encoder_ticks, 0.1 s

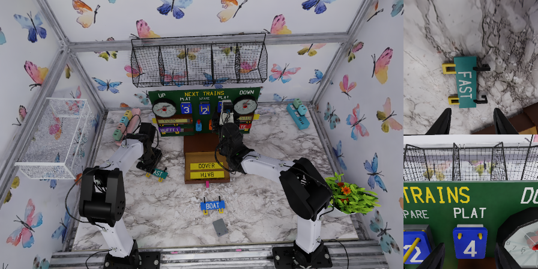R joints 37 112 72 41 37 0, 500 -55 259, 100 0 -1, 0 -100 -1, 59. L joints -9 107 76 -51 2 -75, 361 246 68, 13 -4 -99, 90 -41 13, 47. Camera -89 36 945, 57 0 -82, -3 -100 -2
2471,3325,2862,2513,2468,2044,59,1947,3262,2910,1463,2066,1198,47

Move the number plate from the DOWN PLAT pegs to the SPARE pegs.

2471,3325,2862,2513,2468,2044,60,1951,3274,2916,1439,2070,1202,48
